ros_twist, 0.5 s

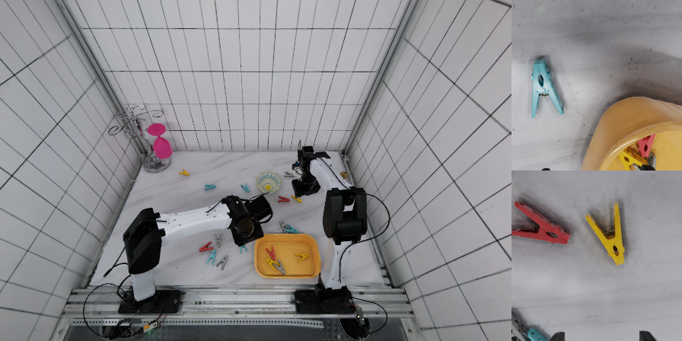R 389 -265 99, 8 4 -100, 27 -96 -1, 45. L 194 -47 97, 6 -17 -98, 32 -93 18, 49. Camera -134 -63 887, 64 0 -77, 0 -100 0

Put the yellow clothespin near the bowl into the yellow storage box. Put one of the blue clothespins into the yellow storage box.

right_twist: {linear: {x: 0.052, y: -0.003, z: -0.023}, angular: {x: -0.01, y: -0.03, z: 0.39}}
right_gripper: {position: 0.045}
left_twist: {linear: {x: 0.032, y: 0.065, z: -0.029}, angular: {x: 0.10, y: 0.30, z: 0.02}}
left_gripper: {position: 0.050}
